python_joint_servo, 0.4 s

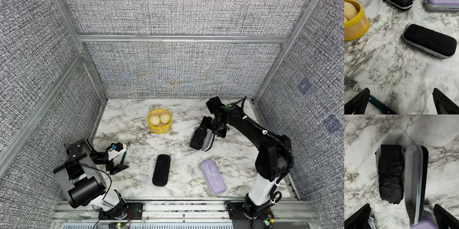R joints 22 105 91 -62 0 48, 367 -151 137, 22 9 -97, -40 -90 -17, 91. L joints 36 89 51 -71 49 114, 220 308 105, 27 -74 -61, -94 -35 1, 91. Camera -121 68 877, 64 -1 -77, 0 -100 0
right.servo_j([0.390, 1.833, 1.588, -1.079, 0.000, 0.830])
right.gripper.move(0.091)
left.servo_j([0.624, 1.549, 0.884, -1.246, 0.853, 1.987])
left.gripper.move(0.091)

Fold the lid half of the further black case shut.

right.servo_j([0.396, 1.848, 1.437, -0.906, 0.003, 0.836])
right.gripper.move(0.092)
left.gripper.move(0.092)
